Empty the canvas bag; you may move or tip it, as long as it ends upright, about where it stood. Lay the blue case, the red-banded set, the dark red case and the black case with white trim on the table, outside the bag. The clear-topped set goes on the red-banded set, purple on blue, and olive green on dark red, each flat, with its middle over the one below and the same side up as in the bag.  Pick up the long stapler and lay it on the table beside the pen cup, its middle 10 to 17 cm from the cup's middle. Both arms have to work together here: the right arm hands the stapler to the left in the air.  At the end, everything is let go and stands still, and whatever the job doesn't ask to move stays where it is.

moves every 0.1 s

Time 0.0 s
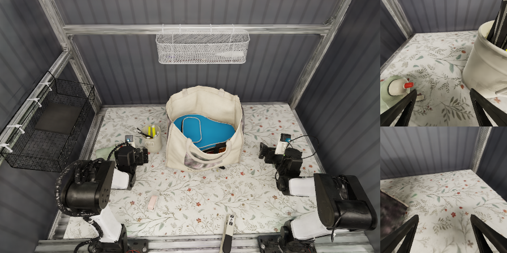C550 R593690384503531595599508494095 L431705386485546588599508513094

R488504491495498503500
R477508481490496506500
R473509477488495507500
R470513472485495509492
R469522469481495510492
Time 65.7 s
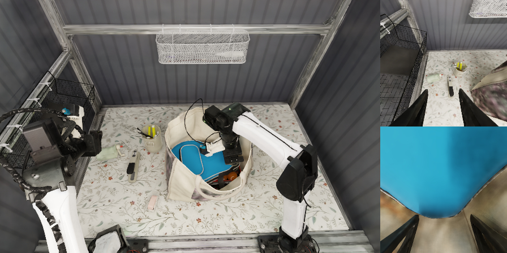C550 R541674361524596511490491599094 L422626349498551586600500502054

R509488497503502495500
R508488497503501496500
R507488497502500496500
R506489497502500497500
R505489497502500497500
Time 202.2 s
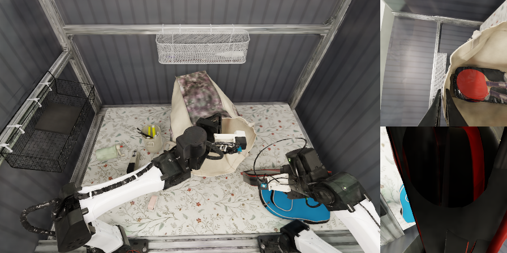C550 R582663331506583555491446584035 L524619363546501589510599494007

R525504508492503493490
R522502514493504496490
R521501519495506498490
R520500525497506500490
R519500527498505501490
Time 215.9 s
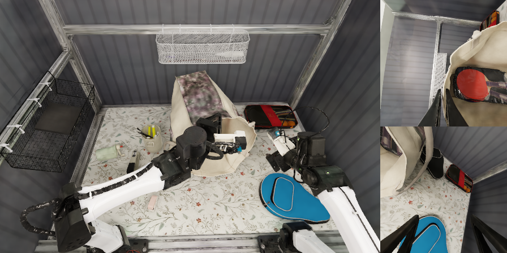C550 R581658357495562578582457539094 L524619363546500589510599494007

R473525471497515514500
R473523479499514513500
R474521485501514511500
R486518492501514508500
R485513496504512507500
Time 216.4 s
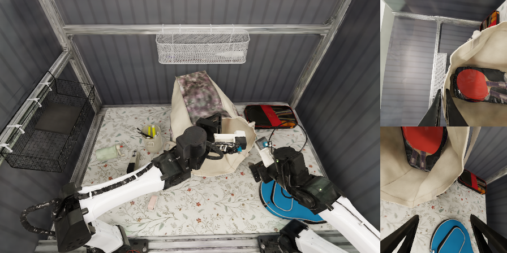C550 R565660349485558580588470538094 L524619363546500589510599494007

R482511499506511506500
R476511498506508505500
R474511500507507505500
R474509501509508505500
R474509501509507505500
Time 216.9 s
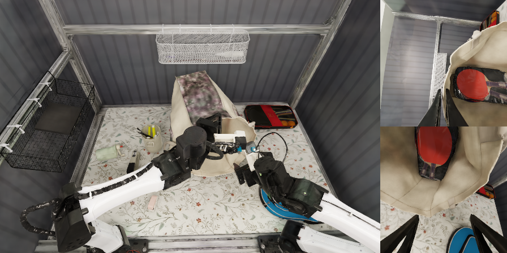C550 R549660347479549585590477536094 L524619363546500589510599494007

R472509504510508506500
R472509507511509506500
R480509507510509505500
R482509511511510505500
R483508516512512507500
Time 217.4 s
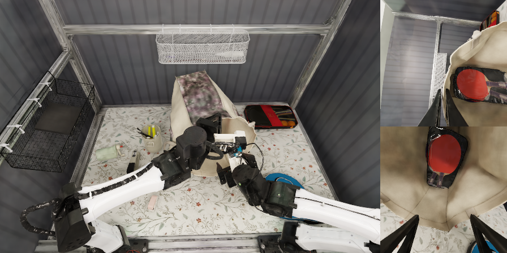C550 R535662349478538590593480531094 L524619363546500589510599494007

R480510523512513507500
R482511527512513507500
R487506532512513508500
R491502537513513508500
R492500540512511507500
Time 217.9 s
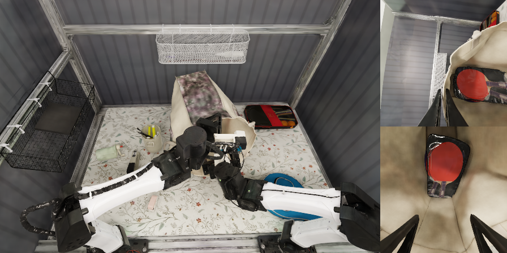C550 R524666360485526595597485520094 L524619363546500589510599494007

R489497541512509507500
R492493529510506506500
R488492526510503506500
R486496524509501504500
R484500526508500503500
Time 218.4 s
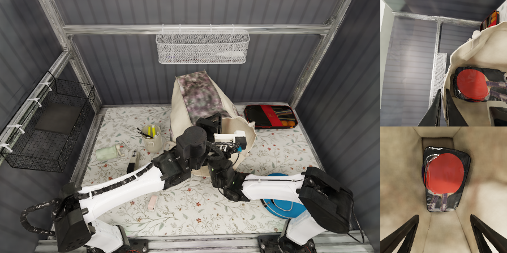C550 R519664372487514598599491514094 L524619363546500589510599494007

R490503517505500501500
R493503513505500500500
R493503511504500500500
R493507513503500499500
R495510512502500498500
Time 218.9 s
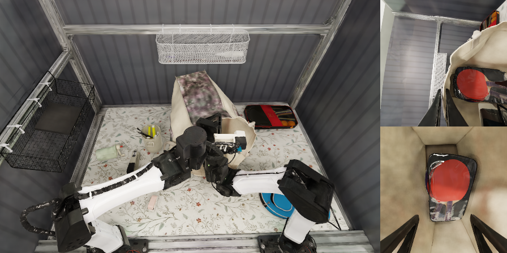C550 R513663378486506599599493515094 L524619363546500589510599494007

R497510510
R498510508501500498500
R498510507
R499512507501500498500
R498512508
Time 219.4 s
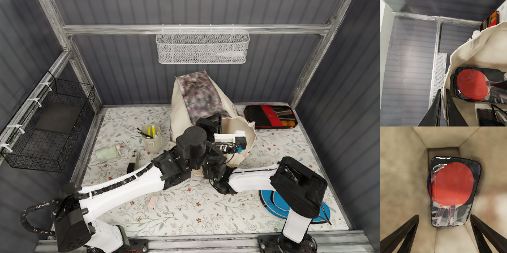C550 R511663381484502599599494516094 L524619363546500589510599494007

R500513506
R501512504499501497500
R503512502499501497500
R503513502498502497500
R504515502498502496500
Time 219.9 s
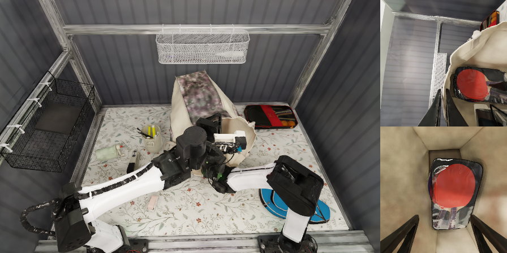C550 R510662382483500599598495517094 L524619363546500589510599494007

R504515501497502496500
R504514501498502497500
R504510500498502497500
R503509500498501498500
R503506499
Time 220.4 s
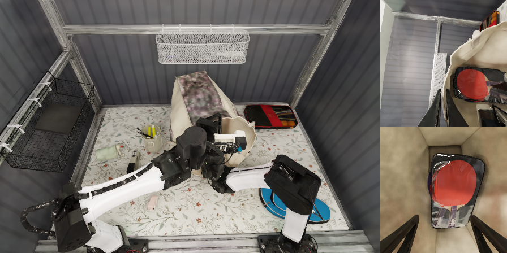C550 R510665383484501599598493516094 L524619363546500589510599494007

R503505499
R503506499
R502504499
R502502499
hold
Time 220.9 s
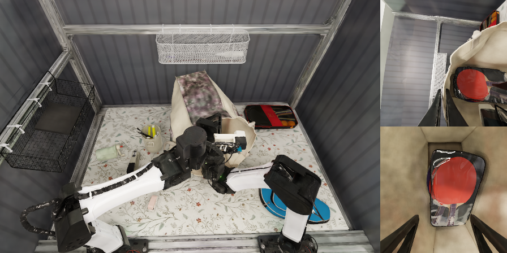C550 R510666383484503599598491516094 L524619363546500589510599494007

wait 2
R500498500
R500498500
R500498500
R500498500
R500498500
R500498500
R496499514503500500500
R492501527505499500500
R488502537507499500500
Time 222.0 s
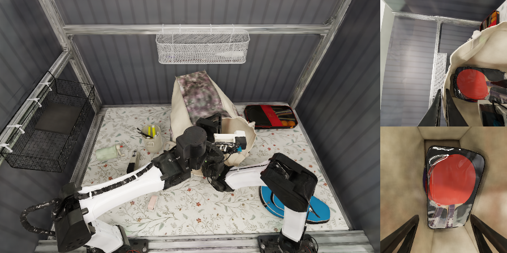C550 R511668387487502599599491513094 L524619363546500589510599494007

R483500539508497500500
R482495530508496500500
R483491524508496501500
R485491516506496501500
R487493512505497500500
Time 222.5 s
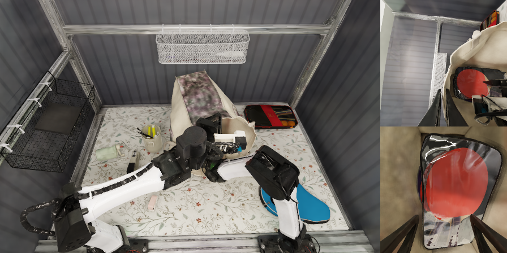C550 R508669398487497599599491513094 L524619363546500589510599494007

R489496511504498500500
R489498512503498499500
R489500514503499499500
R490500515
R491501513502500499500
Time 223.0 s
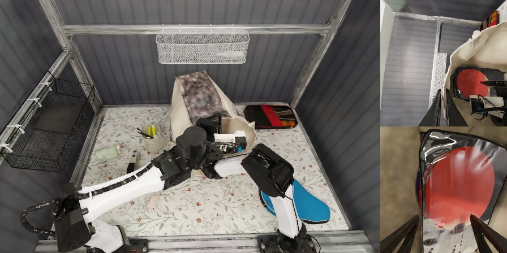C550 R507669402488495599599491511094 L524619363546500589510599494007

R493502511502501499500
R497503509502503500500
R500505509501505501500
R506507508501507503500
R509507508502509504500
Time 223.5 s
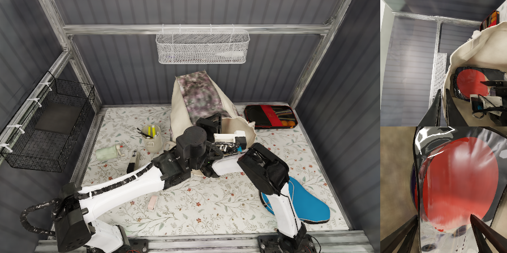C550 R507671405492494600599491507094 L524619363546500589510599494007

R511506507502510505500
R512506507501510505500
R512507505500510504500
R512507503500509503500
R511506500499509502500
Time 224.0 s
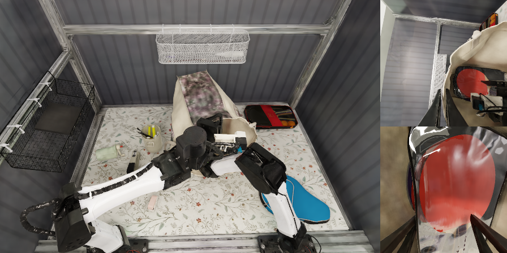C550 R509672405499493600600496501094 L524619363547500588510599494007

R510506497499508501500 L498500501
R512505492498509501500 L498500501
R513504487497509501500 L498500501
R516504482497509501500 L498500501
R518503480496509500500 L497500502
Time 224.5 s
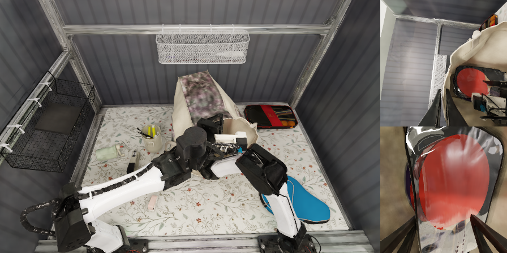C550 R511671402503493600600499497094 L525619363548500588510599494007

R516503485497508499500 L497500503
R515502488497508499500 L497501502
R514501489497507499500 L497501502
R515501488497507499500 L497501502
R514501491498506498500 L497501502
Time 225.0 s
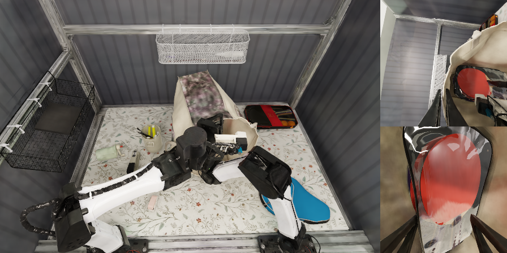C550 R512671397505495600600500495094 L525619362548500588510599494007

R514500492498506498500 L497500502
R514500492498506499500 L497501502
R515499491498507499500 L497500502
R514499493498507499500 L498501502
R513499494498507499500 L498501502
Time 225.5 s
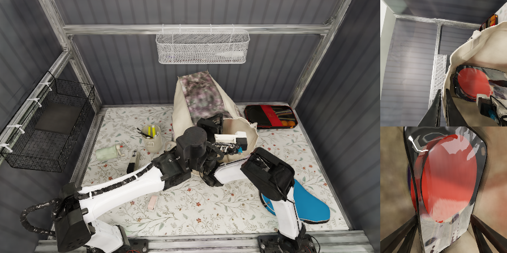C550 R514671394505496600600500495094 L525619363548500588510599494007

R513499495498506499500 L498501502
R513499496499506499500 L498501502
R512499497499506499500 L498501502
R512499498499506499500 L498501502
R511499498499506499500 L498501501
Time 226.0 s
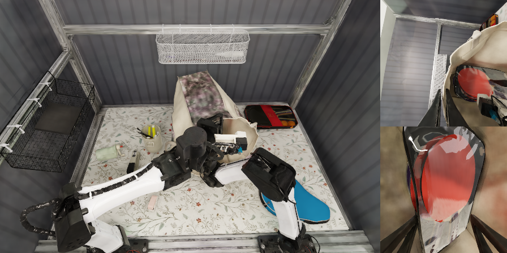C550 R514671394506496600600500494094 L525619363547500588511599494007

R511499498499506499500 L498501501
R511500499499506499500 L499501501
R510500500499505499500
R509500501499505499500
R508500501499504499500
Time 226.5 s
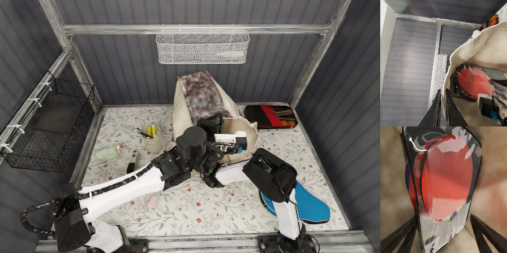C550 R515671393508497600600499492094 L525618363547500588511599494007

R507500501500503499500
R505500502
R505500502 L499502501
R504500501 L499502501
R504500501 L499502501
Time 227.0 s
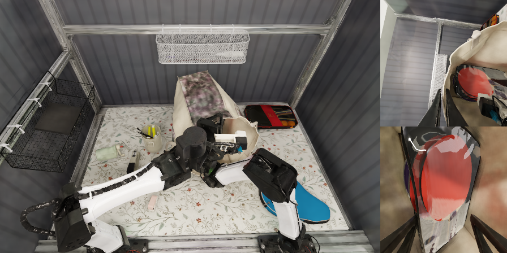C550 R516671393509497600600499491094 L525618363547500588512599494007

R503501502 L499502501
R503500502 L499502501
R503501502 L499502501
R502501502 L499502501
R502501502 L499502501
R502501502 L499502501
R502501501
R501501501
hold
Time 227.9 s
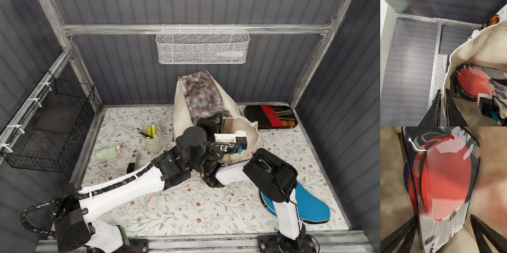C550 R516671393510497599600498490094 L525618363547499588512599494007

R493498501500496500500
R486496501500493499500
R486496501500493499500
R481494501500490498500
R476493501500487497500
R473492501500486497500
R474492500500487497500
R473491499500487497500
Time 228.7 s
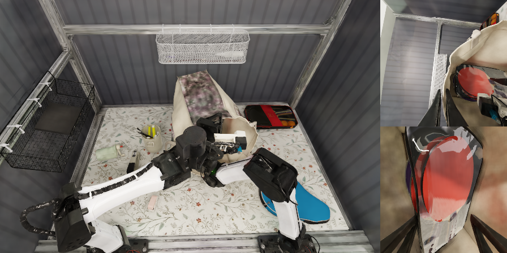C550 R515671394506497600600497494094 L524619363547500588510599495007

R472490499500486497500
R470489498501485497500
R470489498501485497500
R470489497501486498500 L501499499
R469488496501485498500 L501499498
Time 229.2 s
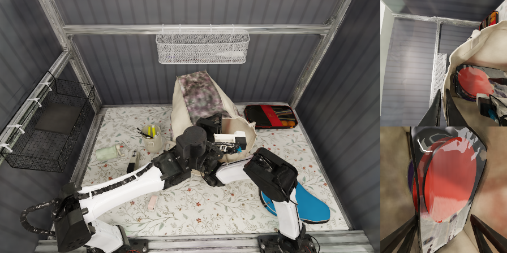C550 R513671394502497600600495498094 L524619363546501589508600495007

R470488496501486498500 L502498498
R471488496501487499500 L502498498
R472489495500488499500 L502498498
R473489495501488499500 L503498498
R473489495501488500500 L503498498500501497493
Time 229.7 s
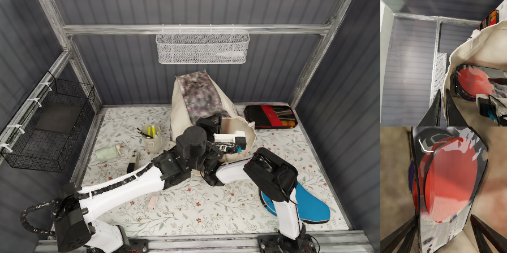C550 R512670394501497600600494499094 L524619363546501589508600495007

R474489495501488500500 L502498498
R475489495501488500500 L503499498
R477489494501489501500 L504498498500502498493
R480490494502491501500 L505499497500503498493
R485491495502493502500 L506498497500504498493
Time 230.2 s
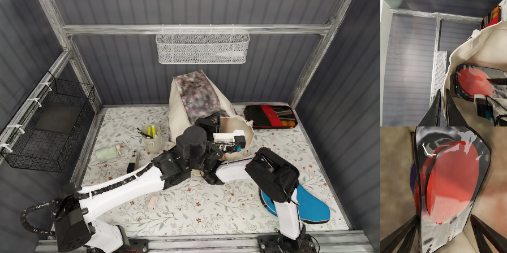C550 R509669395495498600600492504094 L522619364543501590508600495007

R488493496502494502500 L506498496500504498493
R491496496501496502500 L507498496500504498493
R494498497501497502500 L506498496500504498493
R497500498 L506498497500504498493
L505498497500504498493
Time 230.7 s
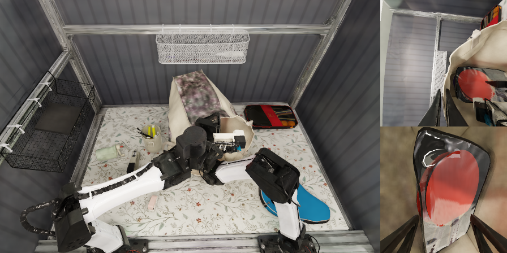C550 R507667394491496600599493508094 L522619364543501590508600495007

L505498497500504498493
R501502500 L505499497500503498493
R501503500 L504498498500503498493
R501504500 L504498498500503498493
R501504500 L503498499500502498493
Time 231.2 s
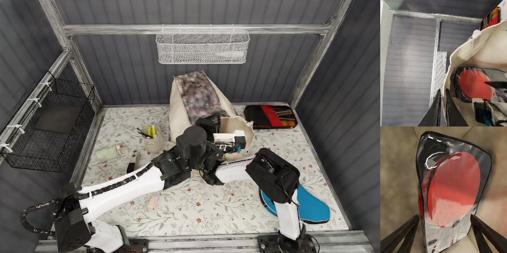C550 R507667394491496600599494509094 L523619364544501590508600495007

R501503500 L503498498500502498493
R501503500 L502498499
R501503500
R501503500
R501504500
R500503500
R496503502499499498500
R491503505500498498500
R489503507500498498500
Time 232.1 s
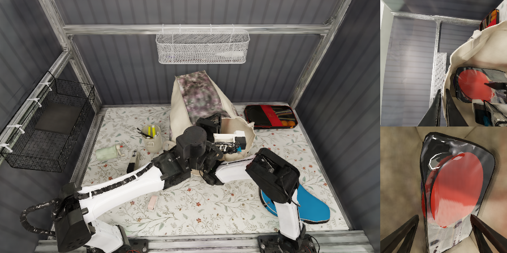C550 R506666394490496599599495509094 L523619364545501589508600495007

R488504510
R489508513500500497500
R491513515500502497500
R496515517500505497500
R499517519500507497500
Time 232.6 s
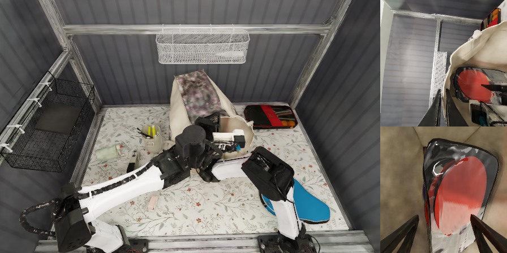C550 R504665397492492599600498508094 L523619365545501590509599495007

R504519518499509497500 L502499498
R508521517499510496500 L502499497
R512521513498511496500 L502499497
R514517510498511498500 L502499498
R514514507498510498500 L501499498
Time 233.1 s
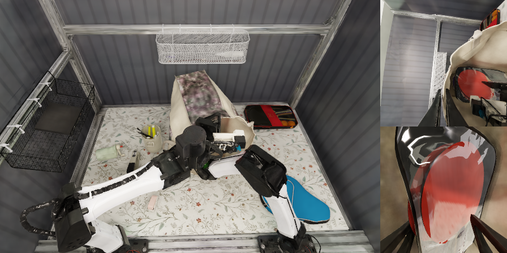C550 R507669401501492600600498499094 L523619364545501589510599494007

R514512505498509499500
R512511502498508499500
R512510499498507499500
R513509495497507499500 L498500502
R515508490497506499500 L498500502
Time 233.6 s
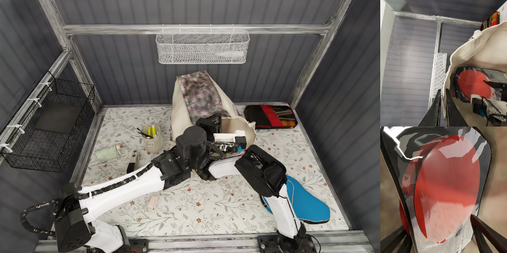C550 R509670401507493599600499493094 L524619363546500589511599494007

R517504487497506500500 L498500502
R518499484497506501500 L498501502
R519497483497507501500 L497501503
R520496483497507501500 L496501503
R521495484498506502500 L496501503
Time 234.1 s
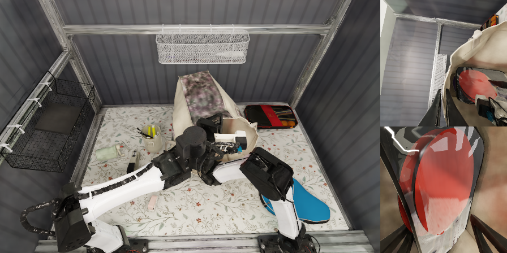C550 R514671395510496599600498490094 L525619363548500588511599494007

R522494484498506502500 L497501502
R524493486498506502500 L497501502
R524493487498507502500 L497502502
R525493488497506502500 L497502502
R525493488497506502500 L498501501
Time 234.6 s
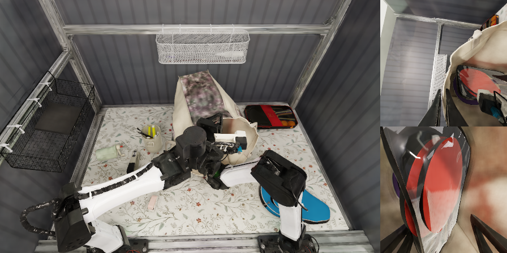C550 R521668389512499599599501488094 L525619363548500588511599494007

R519496491497505502500 L498502501
R518497493497505501500 L498501501
R516500495496504501500 L499501501
R517501494496504500500
R514501496496504499500
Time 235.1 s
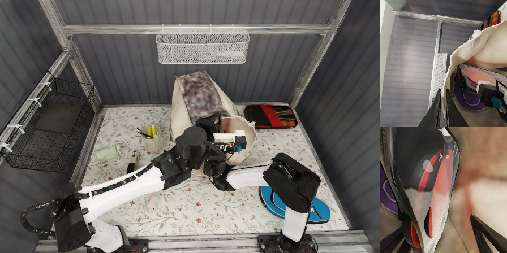C550 R525666386513502599599504487094 L523619363545500589511599495007

R513501497497504499500
R513501497497504499500
R515500496497504500500
R514499497497504499500
R514499498497504499500
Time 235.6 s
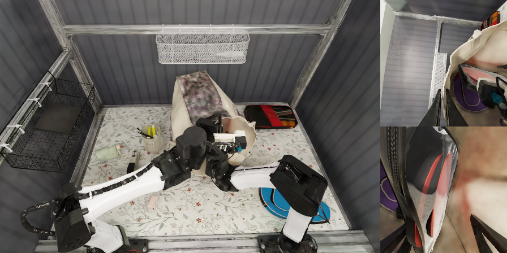C550 R527665384513505599599504487094 L524619363546500589510599495007

R514499498498504499500
R513501499498504499500
R511501500499504499500
R510501501499504499500
R510500501499504499500
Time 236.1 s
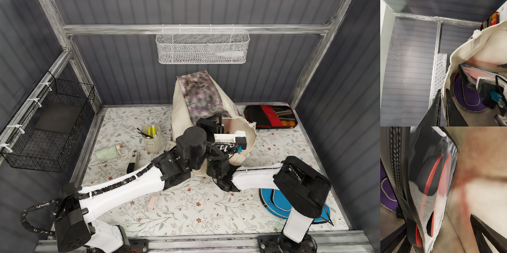C550 R528665384513506599599505487094 L524619363546500589510599495007

R510501501499504499500
R509501501499504499500
R508500501499503499500
R508500501500503499500
R507500501500503499500
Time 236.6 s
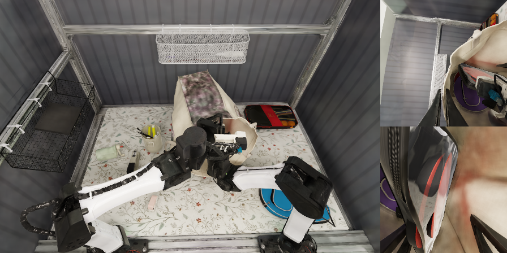C550 R528665384513506599599504486094 L524619363547500588510599495007

R506501501 L498500501
R505500501 L498500501
R504501501 L498500501
R504501501 L498500501
R504501501 L498500501
R503500501 L498500501
R502501501 L498500501
L498500501
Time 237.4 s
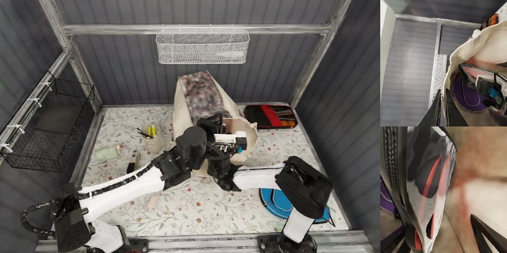C550 R530665384515506599599504484094 L525619363547500588510599495007

L498501501
L498501501
L498501501
R498501500 L498501501
R498501500 L498501501
R498501500
R498501500
R498501500
R498501500
R498501500
R498501500
R498501500
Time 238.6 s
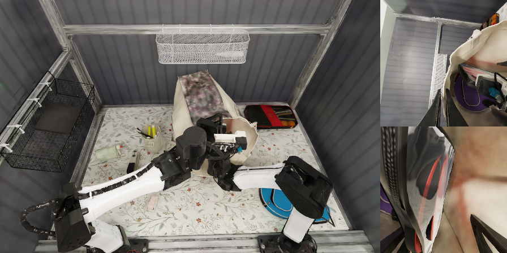C550 R530665384516506598599504483094 L524619363547500588511599495007

R498501500
hold
R495501502499500501487
R492501505500501502487
R490500507500502503479
R490500508500502503486
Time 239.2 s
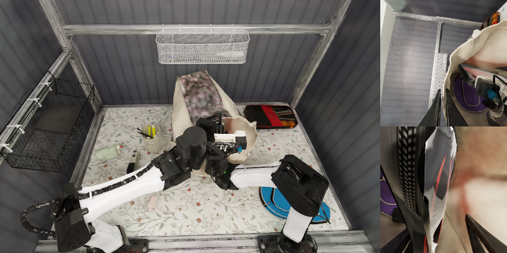C550 R528665386517506598598506483073 L524619363546500589511599495007

R491499506500502503479
R492498505500502504486
R493498504500502503492
R494498505500502503486
R492498505500502504486 L502501499
